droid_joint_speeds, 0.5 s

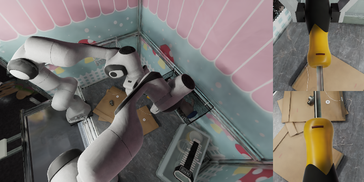R joints 11 -1 6 -107 19 100 -62, 496 -87 437, -17 28 -94, 87 50 0, 31. L joints -36 -14 3 -122 -10 124 78, 444 2 462, 15 -29 -95, -87 -50 1, 48. Camera 232 -302 1087, 25 44 -86, 87 -49 0

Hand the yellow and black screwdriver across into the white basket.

[0.00, 0.00, 0.00, 0.00, 0.00, 0.00, 0.00, 1.00, 0.00, 0.02, -0.01, -0.02, 0.01, 0.05, -0.01, 0.94]
